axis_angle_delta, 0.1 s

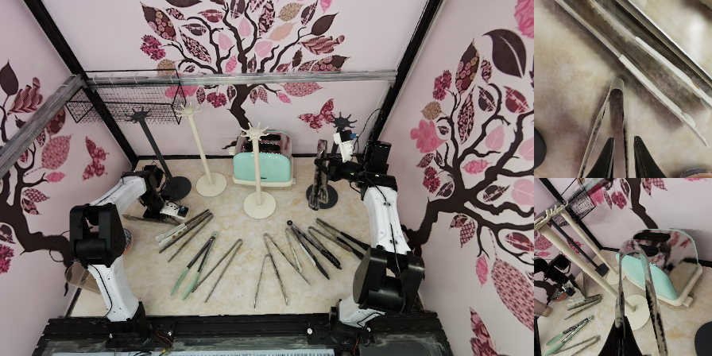R 423 -258 313, 61 74 -27, 58 -66 -48, 3. L 384 313 51, 0 0 -100, -98 18 0, 19. Camera -108 -95 883, 64 0 -77, -2 -100 -2

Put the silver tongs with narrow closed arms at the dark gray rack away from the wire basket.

right position: -0.4 -2.3 4.7; rotation: -0.18 -0.97 0.18 15.9; gripper: 0.0
left position: 0.0 0.0 0.0; gripper: 1.9
